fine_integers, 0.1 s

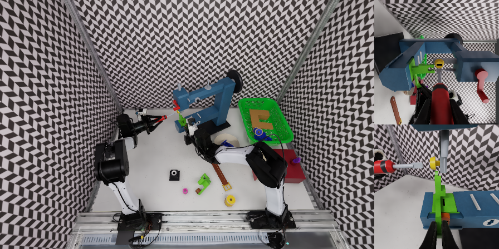R 426 81 172, 86 46 -23, 47 -88 -2, 9. L 450 225 225, 45 -89 0, 0 0 100, 22. Camera -120 72 884, 63 1 -78, -1 -100 -2
42553,8088,17243,-21804,-5211,-17219,865,44974,22519,22528,15433,3611,3650,2164

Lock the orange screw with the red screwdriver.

42697,7989,17049,-21917,-5292,-17212,0,44959,22514,22508,15435,3612,3643,0
